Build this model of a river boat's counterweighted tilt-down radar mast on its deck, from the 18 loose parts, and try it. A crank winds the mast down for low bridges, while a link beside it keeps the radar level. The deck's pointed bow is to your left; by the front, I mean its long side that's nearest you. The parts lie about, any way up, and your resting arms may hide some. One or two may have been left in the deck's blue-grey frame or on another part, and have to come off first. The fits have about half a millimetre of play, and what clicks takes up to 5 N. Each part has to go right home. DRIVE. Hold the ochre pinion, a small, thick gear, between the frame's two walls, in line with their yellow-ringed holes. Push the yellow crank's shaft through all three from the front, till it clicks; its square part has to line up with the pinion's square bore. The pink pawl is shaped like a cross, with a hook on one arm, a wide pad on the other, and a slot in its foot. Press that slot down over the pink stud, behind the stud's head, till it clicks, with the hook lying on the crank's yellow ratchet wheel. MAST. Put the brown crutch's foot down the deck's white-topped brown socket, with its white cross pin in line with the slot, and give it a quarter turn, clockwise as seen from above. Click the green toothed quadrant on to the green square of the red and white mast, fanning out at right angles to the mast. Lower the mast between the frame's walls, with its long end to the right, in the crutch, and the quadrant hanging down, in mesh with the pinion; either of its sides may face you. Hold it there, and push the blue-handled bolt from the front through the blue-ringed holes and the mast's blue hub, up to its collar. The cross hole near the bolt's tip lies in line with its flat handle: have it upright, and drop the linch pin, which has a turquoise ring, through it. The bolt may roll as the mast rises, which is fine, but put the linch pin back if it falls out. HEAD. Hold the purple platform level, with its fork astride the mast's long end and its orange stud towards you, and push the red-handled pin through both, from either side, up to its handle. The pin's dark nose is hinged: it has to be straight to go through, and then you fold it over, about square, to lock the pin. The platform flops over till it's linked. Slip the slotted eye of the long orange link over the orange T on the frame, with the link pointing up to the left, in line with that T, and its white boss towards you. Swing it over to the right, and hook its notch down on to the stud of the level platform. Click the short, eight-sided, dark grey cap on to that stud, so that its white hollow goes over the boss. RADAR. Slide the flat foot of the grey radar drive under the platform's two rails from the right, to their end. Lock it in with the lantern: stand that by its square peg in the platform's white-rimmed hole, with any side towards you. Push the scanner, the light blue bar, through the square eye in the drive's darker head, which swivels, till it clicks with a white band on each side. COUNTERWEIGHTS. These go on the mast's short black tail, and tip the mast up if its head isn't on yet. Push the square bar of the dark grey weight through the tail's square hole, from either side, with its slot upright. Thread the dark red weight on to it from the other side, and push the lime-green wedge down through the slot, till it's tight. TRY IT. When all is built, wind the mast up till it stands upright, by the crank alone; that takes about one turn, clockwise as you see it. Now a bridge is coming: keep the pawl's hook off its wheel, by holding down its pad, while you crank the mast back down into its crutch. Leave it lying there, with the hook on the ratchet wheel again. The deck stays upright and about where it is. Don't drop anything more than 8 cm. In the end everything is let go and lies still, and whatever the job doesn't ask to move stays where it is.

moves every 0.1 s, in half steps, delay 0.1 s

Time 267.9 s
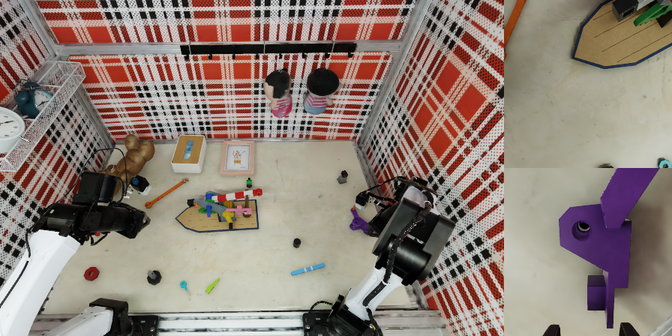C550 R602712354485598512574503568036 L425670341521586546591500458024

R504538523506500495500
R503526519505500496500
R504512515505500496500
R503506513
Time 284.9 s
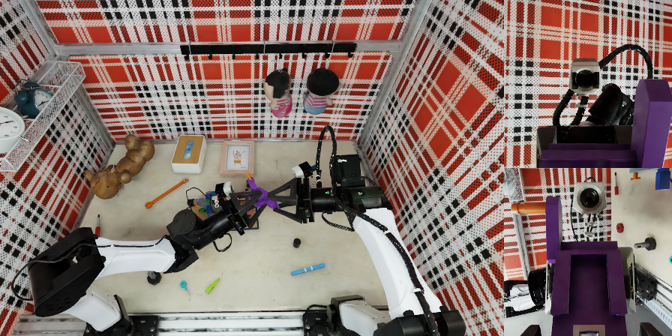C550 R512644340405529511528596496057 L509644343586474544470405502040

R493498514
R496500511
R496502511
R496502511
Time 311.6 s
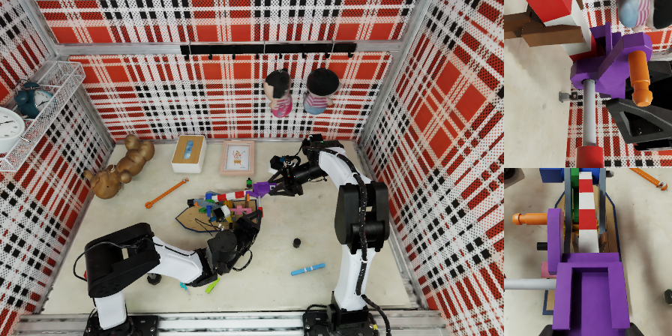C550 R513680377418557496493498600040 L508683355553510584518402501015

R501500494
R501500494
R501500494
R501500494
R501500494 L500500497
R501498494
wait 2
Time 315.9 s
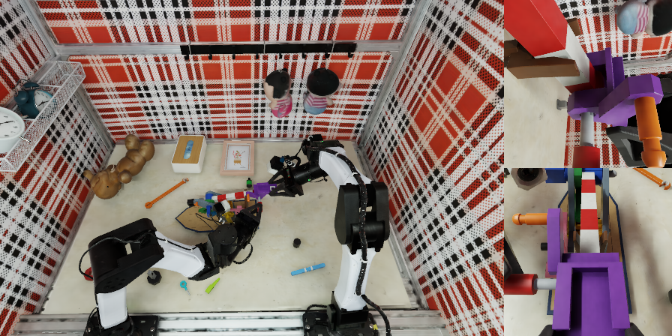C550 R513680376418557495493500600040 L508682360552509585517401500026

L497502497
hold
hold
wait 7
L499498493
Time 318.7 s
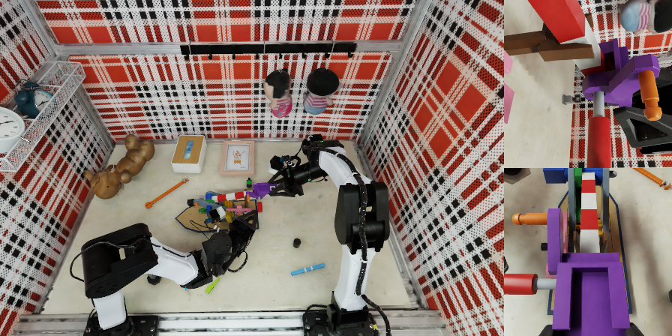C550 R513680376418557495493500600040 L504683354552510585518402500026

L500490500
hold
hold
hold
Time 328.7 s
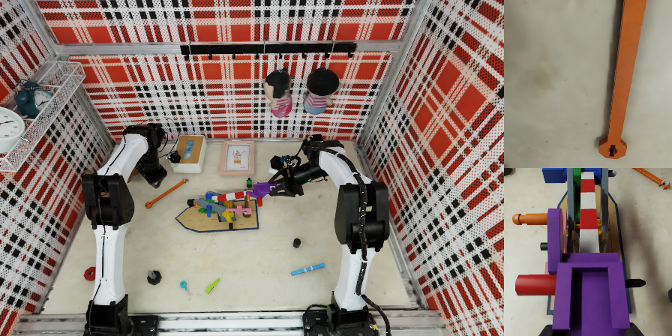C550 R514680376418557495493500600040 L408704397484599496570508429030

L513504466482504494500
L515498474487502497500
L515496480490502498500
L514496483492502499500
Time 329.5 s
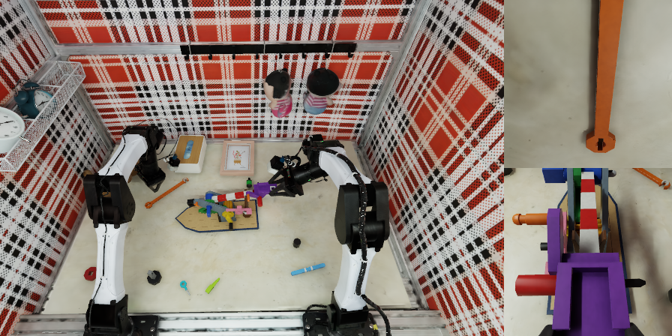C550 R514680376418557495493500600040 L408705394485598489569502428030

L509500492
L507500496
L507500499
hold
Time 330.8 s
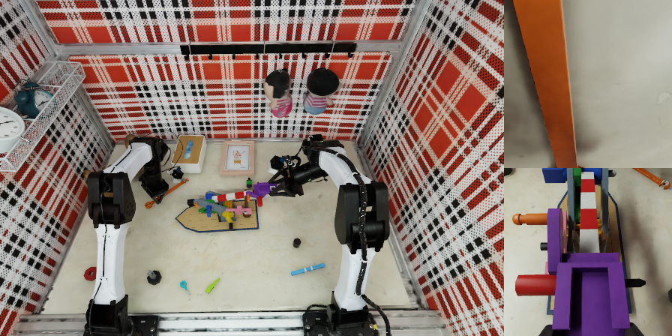C550 R514680376418557495493500600040 L409717387486597481569496427030

L489512530522500498500
L488516526514500498500
L488516523513500497500
L488514523512500498500
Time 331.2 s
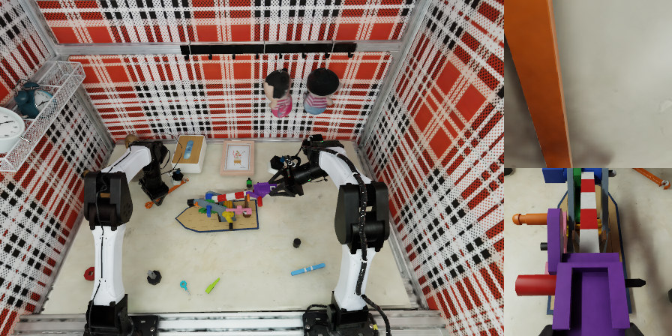C550 R514680376418557495493500600040 L409718387486598484569497427030

L488514523512498498500
L488514523510498500500
L488514523510498500500
L488514523510498500500
L488514523510498500500
L488514523510498500500
L488514523510498500507
L488514523510498500507
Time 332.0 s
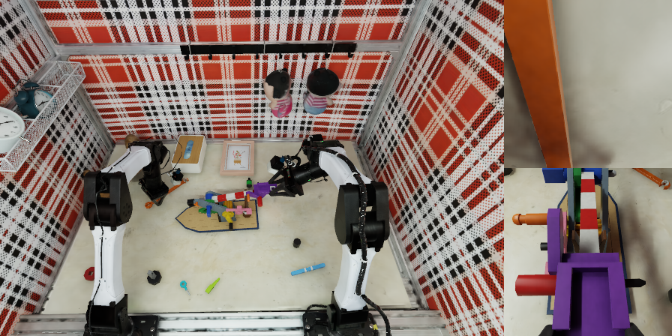C550 R514680376418557495493500600040 L409718387487598484569497427031

L486514524510498500505
L486514524510498500500
L486514524510498500500
L486514524510498500500
L486514524510500500500
L486514524510500500500
L486514524510500500500
L486514524510500500500
L486514524511498501500
L486514524511498501500
L486514524511498501500
L486514524510498500500
L489506525510500500500
L492500525510500500500
L493482526510500500500
L496464527510500500500
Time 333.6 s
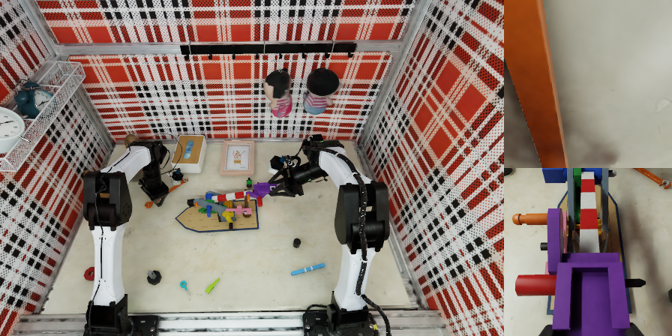C550 R514680376418557495493500600040 L409717387487598484569497427037

L497444518516500500500
L499432498516500500500
L499426462523500499500
L499412449538500499500
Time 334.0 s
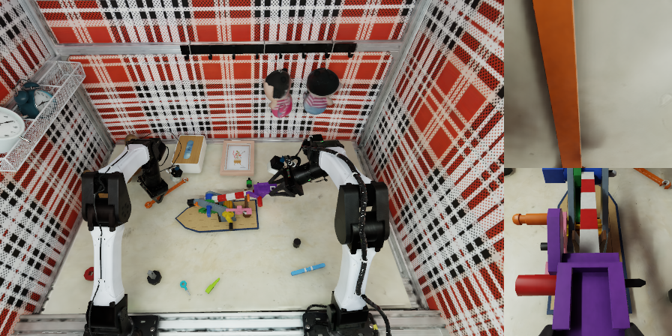C550 R514680376418557495493500600040 L409714387488598488569500427037

L501416432552500501500
L500428435565500500500
L500452440568498501493
L498468450568498501493
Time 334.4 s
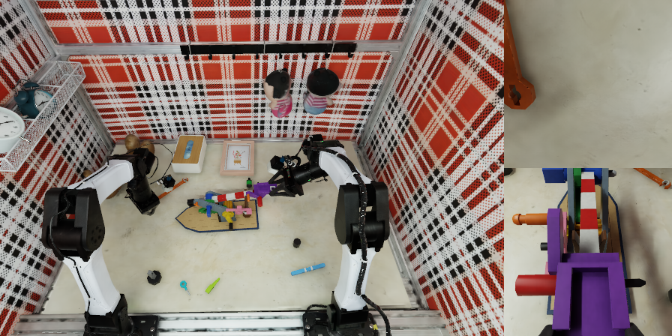C550 R514680376418557495493500600040 L408705366489599507569513428034

L498462517548498502500
L499452574530498501500
L499452636507498502500
L499462646488498502500
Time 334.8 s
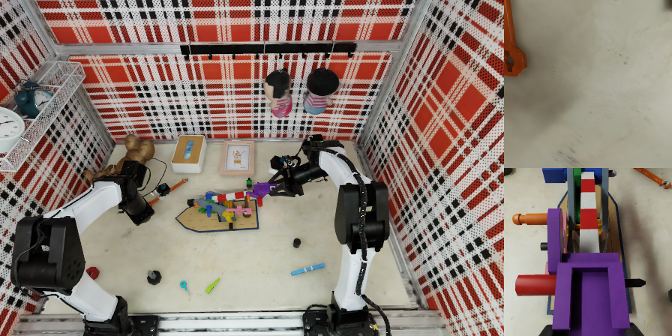C550 R514680376418557495493500600040 L408702366489597520569522431030

L498488626470498501500
L496508592460498502500
L493522548457498502500
L490528519459500500500
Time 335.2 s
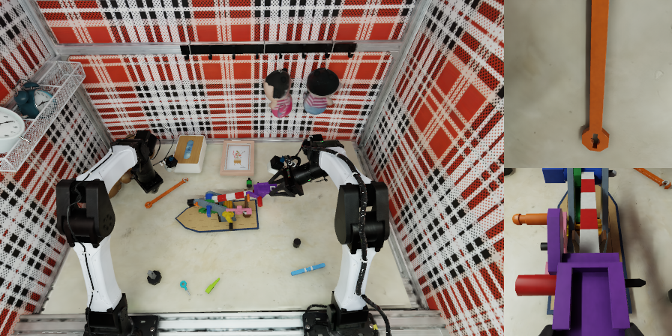C550 R514680376418557495493500600040 L409702392488599512569516429030

L489520493466500500500
L490510488473500499500
L493498482482500500500
L496492485490500500500
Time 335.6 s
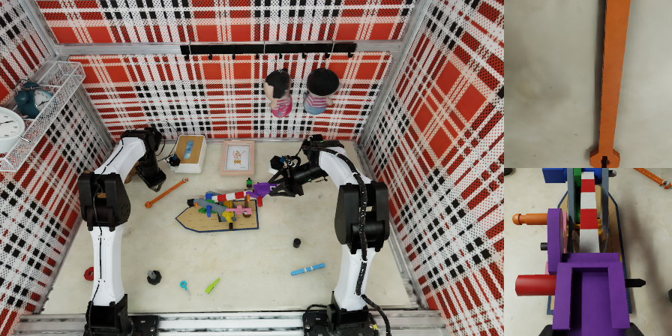C550 R514680376418557495493500600040 L408707396488599497569506428030

L497490487493500501500
L498492491
L496492495
L497494497
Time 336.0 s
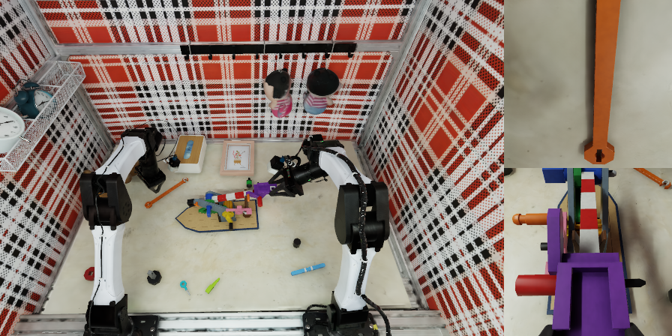C550 R514680376418557495493500600040 L408707394488599493569504428030

L497494500
hold
hold
hold
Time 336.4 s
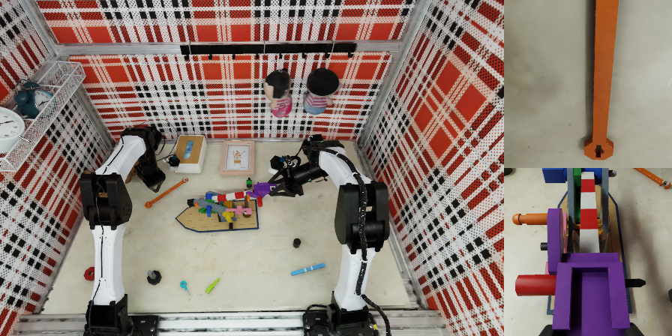C550 R514680376418557495493500600040 L408706394488599493569503428030

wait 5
L500514500
L500526500
L498548494497500500500
L497562490494500499500
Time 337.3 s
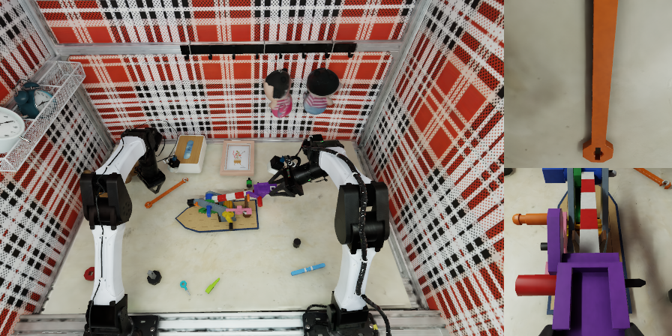C550 R514680376418557495493500600040 L408709393488599491569502428030

L495562494
L496560498
L497546500501500502500
L499534498501500502500
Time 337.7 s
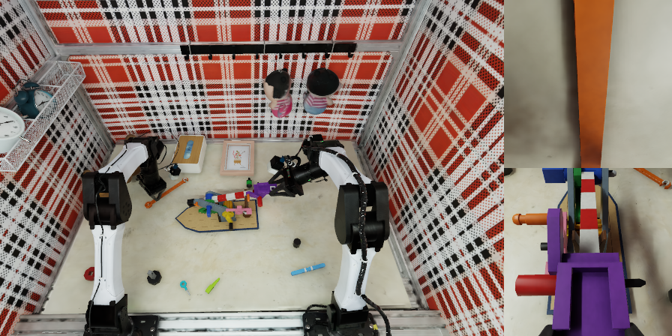C550 R514680376418557495493500600040 L407716391488598487569499428030

L498520501
L498514501
L498508501
L500508500
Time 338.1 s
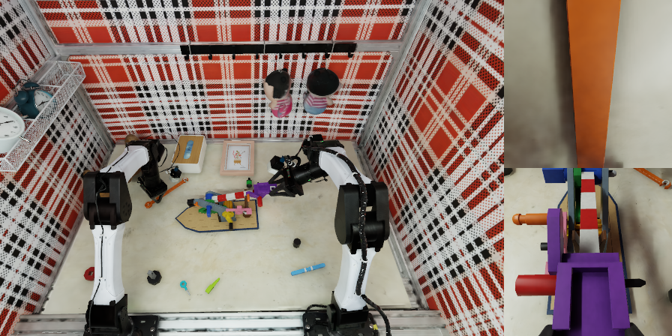C550 R514680376418557495493500600040 L407719391488599488569500428030

L500508500
L499506498
L500504500
hold
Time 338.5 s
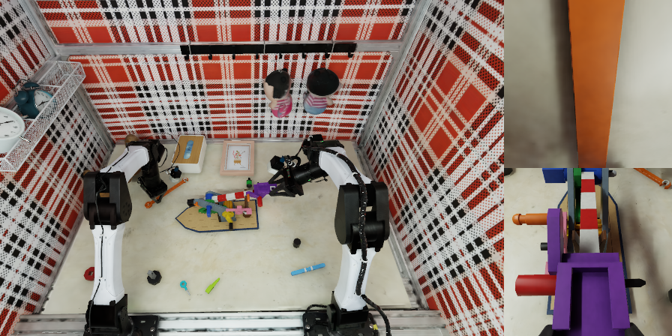C550 R514680376418557495493500600040 L407719391488599488569500428030

hold
L500504500500500500470
L500504500500500500470
L502504499500500500489
L500504500500500500490
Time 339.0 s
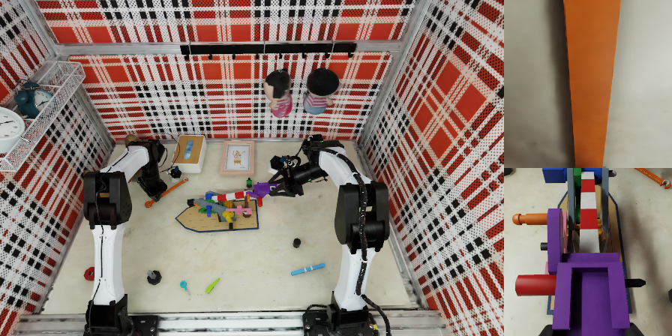C550 R514680376418557495493500600040 L407719391488599488569500428011

L500504500500500500490
L502504499500500500490
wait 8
L502494499
L502484499
L503464497
L506442495
L517420486505498503490
L527404480511496507490
L542388463523492512490
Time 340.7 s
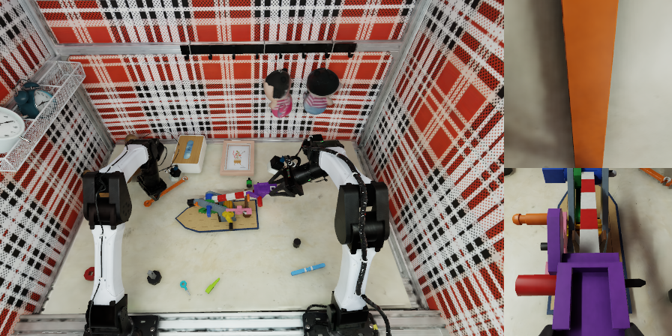C550 R514680376418557495493500600040 L407716390487598488570500428011

L558374451536488515490
L574370436557480515490
L580372436577472514490
L579390432598460505490
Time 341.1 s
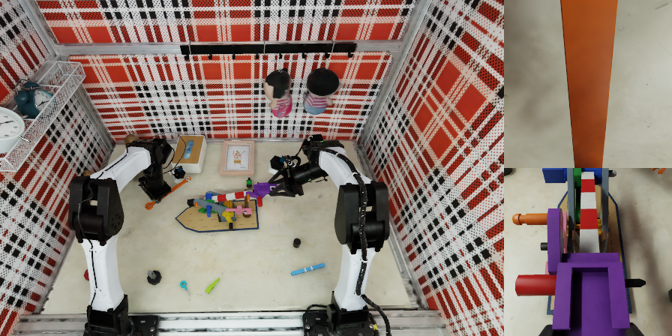C550 R514680376418557495493500600040 L416703378480598499570514430011

L579402439616450492490
L574424454625442469490
L572434474631438451490
L571440498629436427490
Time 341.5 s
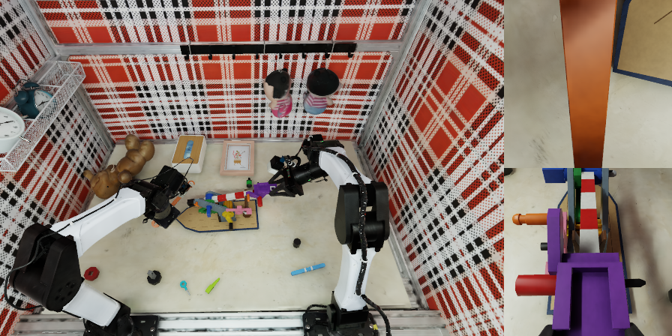C550 R514680376418557495493500600040 L430696356479587544581541458011

L571436511626436411490
L573422522616440393490
L574406527611446380490
L573388528602450369490
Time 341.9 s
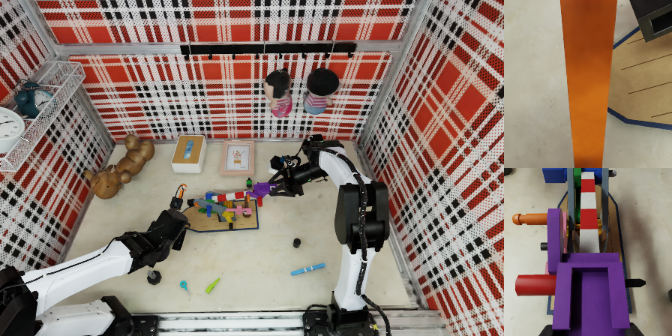C550 R514680376418557495493500600040 L438697351490567574596525490011

L570378522595456361490
L563370523582464364490
L553368523572468370490
L537380535555476397490
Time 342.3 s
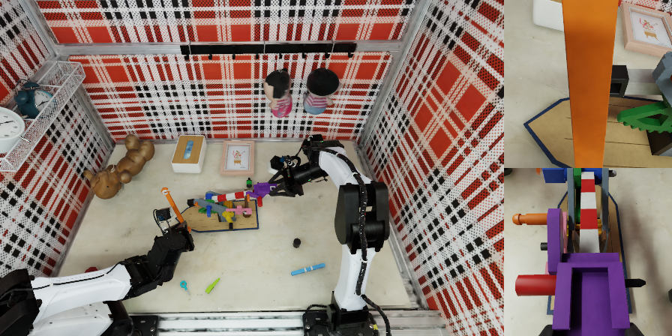C550 R514680376418557495493500600040 L447691352504537593596473507011

L525396542543482420490
L512416539531488446490
L505432535523492462490
L506438523518496472490
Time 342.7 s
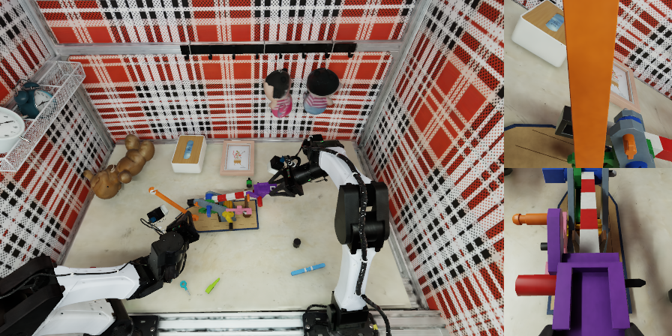C550 R514680376418557495493500600040 L450684356504521598583445508011

L511442517516498476490
L513446513515500480490
L513450513513500481490
L513452513513500484490
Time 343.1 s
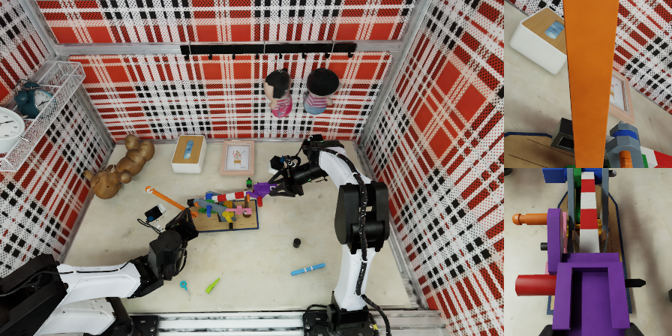C550 R514680376418557495493500600040 L450682357504519598581442508011

L512454511513500484490
L510460509510500487490
L505474503505500491490
L501486502
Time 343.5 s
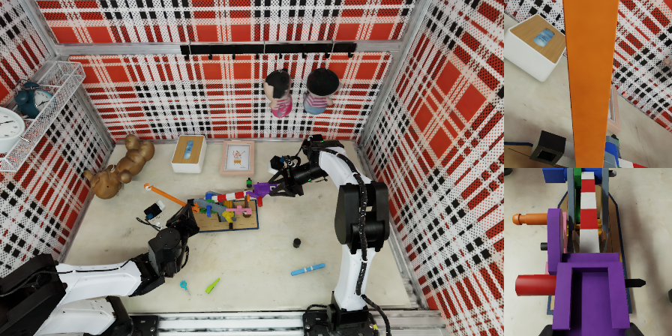C550 R514680376418557495493500600040 L452677359505514599577437505011

L500494500
hold
hold
hold
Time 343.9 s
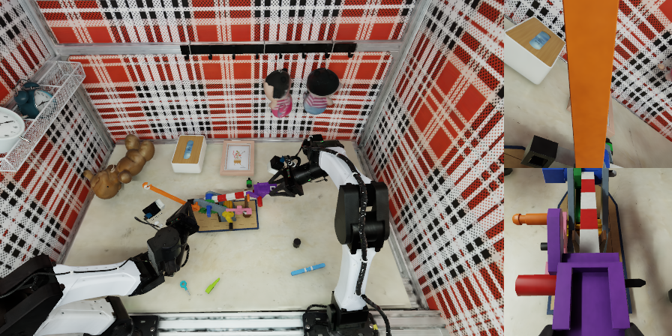C550 R514680376418557495493500600040 L452676359505513599576435505011

L501504502
L503504503501500504490
L503504503
L504504505501498504490
L504502505
L503500503
hold
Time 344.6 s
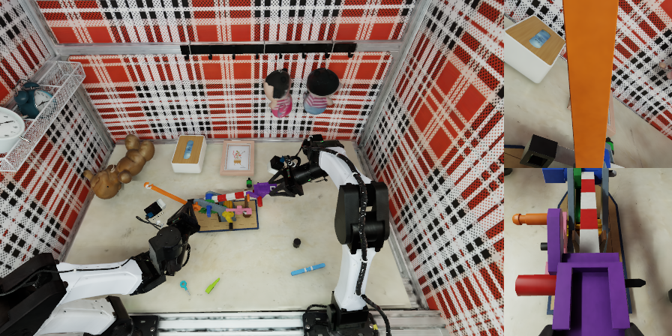C550 R514680376418557495493500600040 L452677360505514599576436505011

hold
hold
L497500503
L495500504
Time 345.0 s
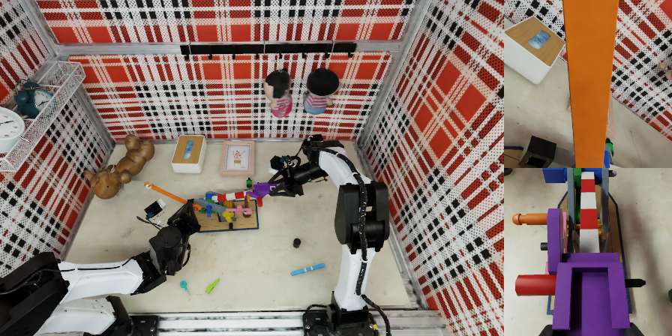C550 R514680376418557495493500600040 L452677360504513599577436505011

L497500505
L497500505
L499502506
L499500506
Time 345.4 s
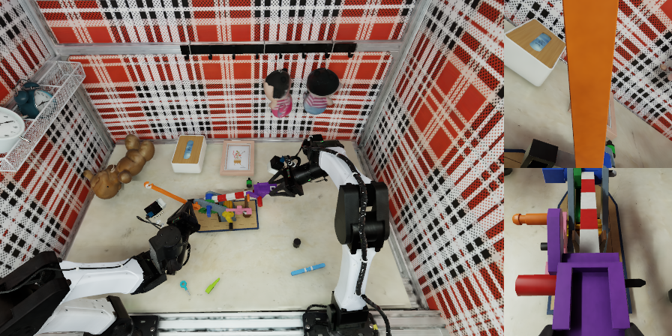C550 R514680376418557495493500600040 L452677360504513599577436505011

L499500506
L499500506
L501500507
L501498507
L500500500
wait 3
L500500503
L501500507
L500500510
L500500510
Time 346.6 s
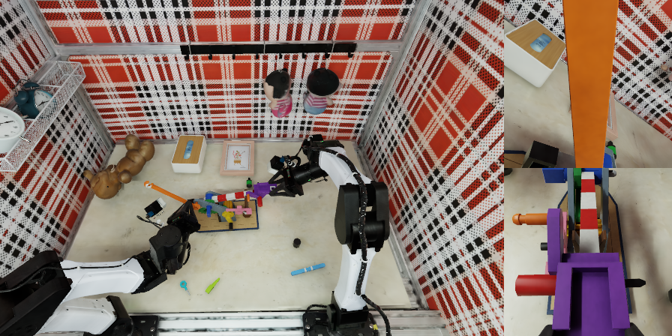C550 R514680376418557495493500600040 L452677361504513599577437505011

L499500508
L498498507
L498498507
L497498505
L497498505
L497498505
L497498505
L498498504
L498498504
L498498504
L497498505
L497498505
L497498503
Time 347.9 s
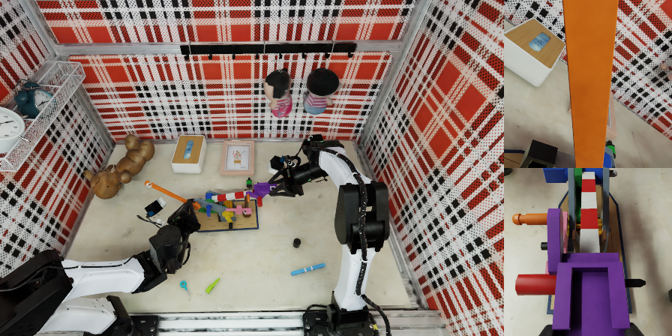C550 R514680376418557495493500600040 L452677361504513599577436505011

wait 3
L498496501
L498498501
L501498502
hold
L501498502
L500500500
hold
hold
L497502500
hold
L497500500
L496500501
L496500501
L496498501
L496498501
L496496501
L496496501
L497496500
L498496501
L498494501
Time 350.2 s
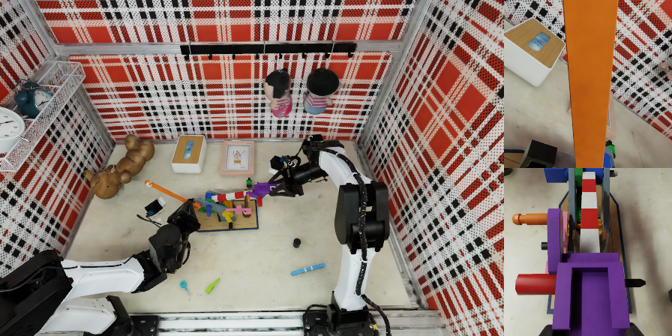C550 R514680376418557495493500600040 L452677361505513599577437505011

L498494501
L500496500
L501496502
L501496502
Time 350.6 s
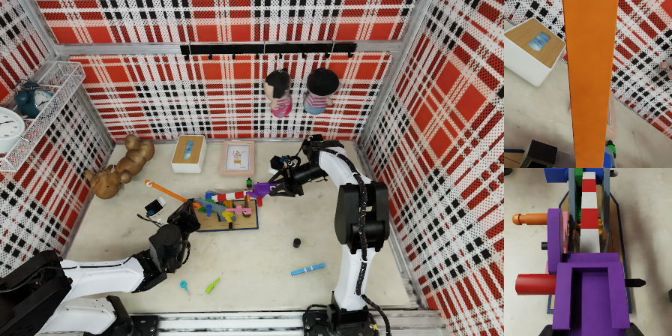C550 R514680376418557495493500600040 L452677361504513599577437505011

L503496500
hold
L503498500
L503500500
hold
L502502499
L500500500
L500500497
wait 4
L500500500
hold
hold
L501500502
hold
hold
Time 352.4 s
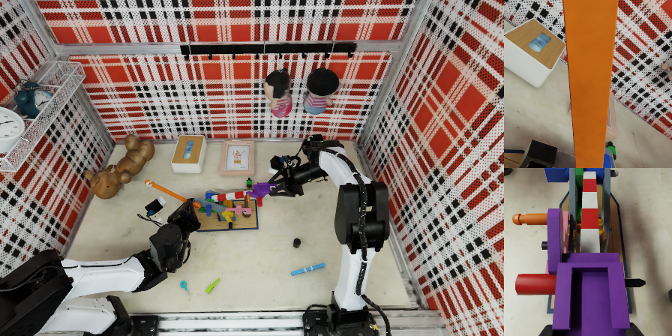C550 R514680376418557495493500600040 L452677362504513599577437505011

L500500500
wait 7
L502500496
L502500493
L502500490
L502500490
L500500490
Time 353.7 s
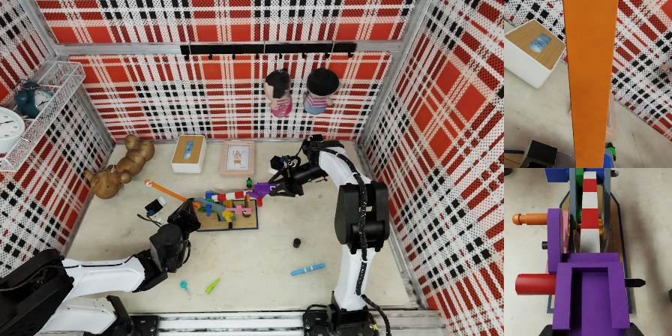C550 R514680376418557495493500600040 L452676362503513599577436506011

L502502490
L502502490
L504502492
L504504492
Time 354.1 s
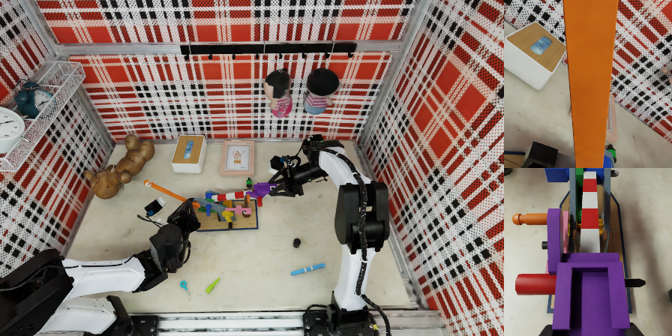C550 R514680376418557495493500600040 L452676361503512599577436506011

L502506493
L499508496
L499508496
L499508498
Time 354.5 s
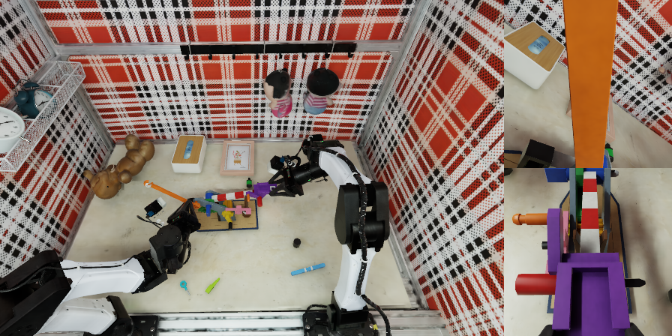C550 R514680376418557495493500600040 L452676361503512599577436505011

L499506498
L499508498
L500506500
hold
